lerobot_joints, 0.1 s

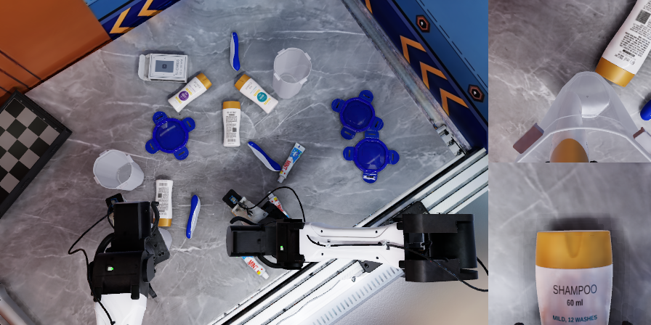R joints 56 95 51 -32 12 41, 204 -61 28, 31 7 -95, 25 -97 0, 55. L joints -31 96 79 -67 -9 -22, 294 163 134, 17 8 -98, -15 -98 -10, 21. Camera 216 -34 1023, 12 -8 -99, -56 -83 0
{"right_j1.pos": 56.2, "right_j2.pos": 95.1, "right_j3.pos": 50.7, "right_j4.pos": -31.8, "right_j5.pos": 12.5, "right_j6.pos": 40.9, "right_grip.pos": 59, "left_j1.pos": -31.0, "left_j2.pos": 96.1, "left_j3.pos": 78.8, "left_j4.pos": -66.9, "left_j5.pos": -9.2, "left_j6.pos": -21.7, "left_grip.pos": 23}

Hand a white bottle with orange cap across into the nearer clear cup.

{"right_j1.pos": 56.2, "right_j2.pos": 95.6, "right_j3.pos": 49.1, "right_j4.pos": -30.5, "right_j5.pos": 11.7, "right_j6.pos": 40.1, "right_grip.pos": 60, "left_j1.pos": -31.2, "left_j2.pos": 95.3, "left_j3.pos": 75.7, "left_j4.pos": -63.8, "left_j5.pos": -9.5, "left_j6.pos": -22.0, "left_grip.pos": 0}
